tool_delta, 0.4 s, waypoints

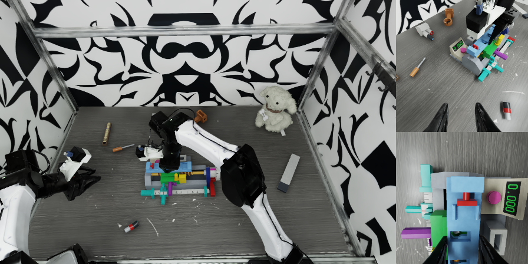R -116 755 466, -23 97 1, -3 -2 100, 38. L -333 664 374, 60 58 56, 67 1 -74, 30. Camera 861, 0 77 64, 100 0 0

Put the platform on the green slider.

R500500504499501500487 L500500500500500500501
